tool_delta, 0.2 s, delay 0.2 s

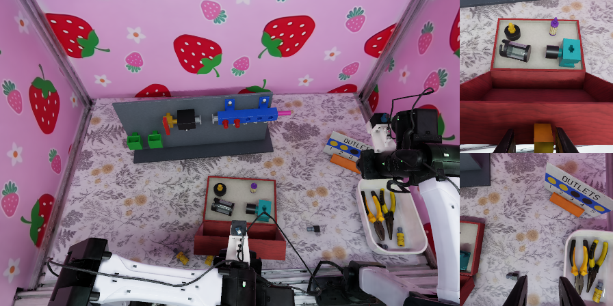R 350 610 365, -3 87 50, 100 0 5, 32. L 23 703 172, 3 73 68, 100 1 -5, 35. Camera 874, 1 84 55, 100 -1 0

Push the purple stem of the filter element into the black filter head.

R500500500500500500501 L505505498497502500501
